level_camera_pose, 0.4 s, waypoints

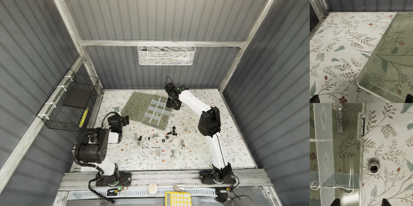R 136 768 585, 0 97 26, 95 8 -30, 45. L -265 797 523, -20 42 89, 98 9 18, 94. Camera 877, 0 77 64, 100 0 0
R534692396500597526595508470045 L434699381480542589598509518094

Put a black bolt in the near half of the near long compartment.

R537697365497600499597503474048 L434699381480541589598509518094
